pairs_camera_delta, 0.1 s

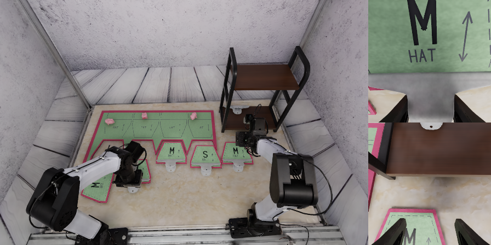R 301 76 972, 3 -1 100, 100 0 -3, 63. L -232 283 881, 0 66 75, 100 2 -2, 50. Camera 892, -3 -62 -79

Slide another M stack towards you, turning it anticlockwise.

R: position x=-18 y=-4 z=-26 rotation rx=+3.5 ry=-3.7 rz=-5.2 grip=+1 | L: position x=+10 y=+5 z=-8 rotation rx=+1.5 ry=-3.1 rz=-5.6 grip=-15
